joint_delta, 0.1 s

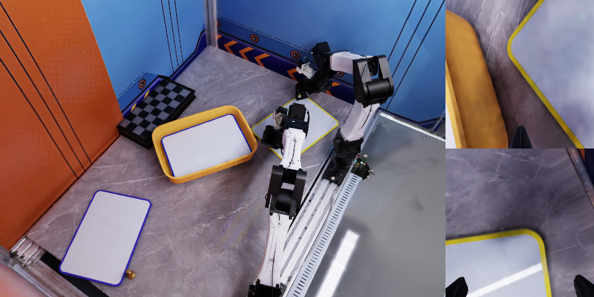R joints -44 88 53 -40 -11 -14, 242 -496 49, 31 -5 -95, -46 -88 -10, 88. L joints -71 147 132 -54 -33 1, 275 -202 49, 62 -10 -78, -73 -45 -52, 0. Camera -39 547 1175, 31 -47 -83, -84 -54 -1

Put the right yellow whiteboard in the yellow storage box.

R475494517443458419501 L499501496508499499500
